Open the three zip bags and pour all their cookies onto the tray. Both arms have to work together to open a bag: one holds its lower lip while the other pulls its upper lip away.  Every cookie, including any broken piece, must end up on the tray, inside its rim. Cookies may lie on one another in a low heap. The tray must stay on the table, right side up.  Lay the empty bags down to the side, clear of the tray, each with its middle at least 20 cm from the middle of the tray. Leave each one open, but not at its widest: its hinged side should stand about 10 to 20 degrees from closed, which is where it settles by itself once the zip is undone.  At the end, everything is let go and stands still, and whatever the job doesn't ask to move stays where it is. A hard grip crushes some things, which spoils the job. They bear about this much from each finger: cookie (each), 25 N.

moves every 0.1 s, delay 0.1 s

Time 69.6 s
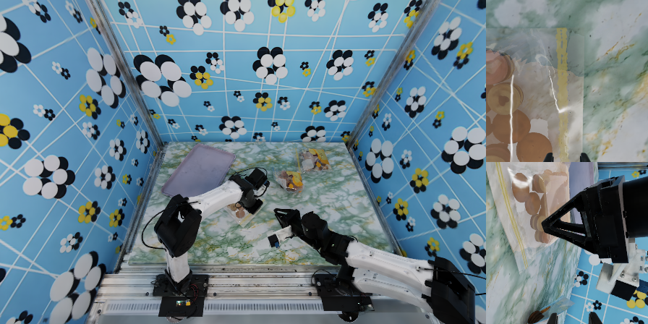C551 R531687335441538572473407527022 L509706350520596518571499430019

L501537500497499504500
L500533499497499503500
L499528499498499503500
L498527499498499503500
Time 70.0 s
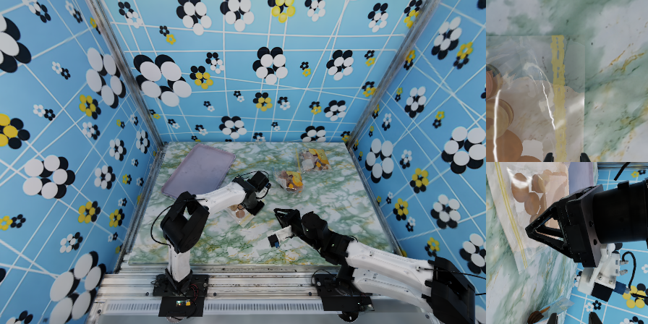C551 R530687335441538572474407527022 L511712351520596518571499429019

L498528498498499503500
L497528497497499504500
L496526497497499504500
L496526497497499504500
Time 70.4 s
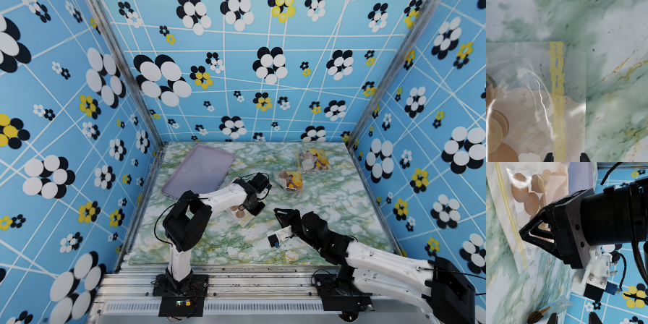C551 R530687335441537572474407527022 L512715352520596519571499429019

L495525497497499503500
L495523496497499503500
L494522495497499504500
L494520495496499504500
